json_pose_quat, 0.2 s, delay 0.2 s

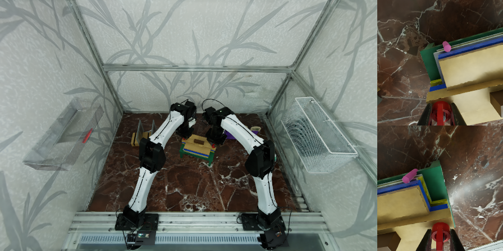R 357 -86 148, -1 0 -100, -53 -85 0, 21. L 411 79 143, 8 -6 -100, -55 -84 1, 21. Camera -115 62 886, 64 -1 -77, 0 -100 1
{"right": {"position": [0.357, -0.086, 0.148], "rotation": [0.001, -0.961, 0.275, 0.005], "gripper": 0.021}, "left": {"position": [0.411, 0.079, 0.143], "rotation": [0.016, 0.957, -0.285, 0.044], "gripper": 0.021}}

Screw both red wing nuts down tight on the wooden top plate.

{"right": {"position": [0.358, -0.086, 0.148], "rotation": [0.002, -0.953, 0.303, 0.002], "gripper": 0.000}, "left": {"position": [0.410, 0.081, 0.146], "rotation": [0.010, 0.946, -0.321, 0.040], "gripper": 0.000}}
